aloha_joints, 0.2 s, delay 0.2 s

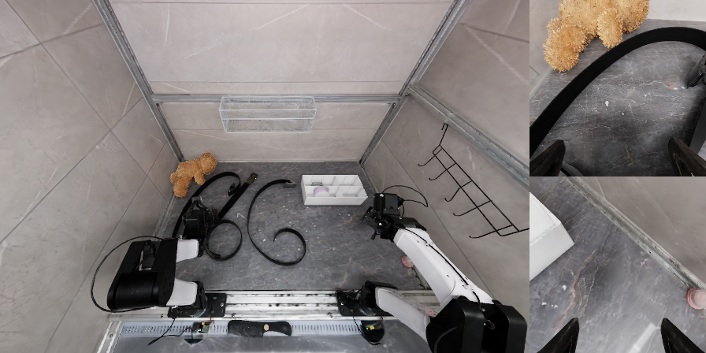R joints -7 65 42 -36 27 31, 262 -412 135, 39 -50 -77, -73 -68 7, 75. L joints 4 86 17 39 -10 -2, 352 356 63, 83 23 -51, 24 -97 -5, 94. Camera -50 66 798, 65 -1 -76, -1 -100 0
[0.066, 1.504, 0.288, 0.673, -0.179, -0.041, 1.00, -0.114, 1.135, 0.726, -0.632, 0.465, 0.542, 0.79]

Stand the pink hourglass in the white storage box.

[0.066, 1.504, 0.288, 0.673, -0.179, -0.041, 1.00, -0.247, 0.963, 0.554, -0.556, 0.541, 0.541, 0.80]
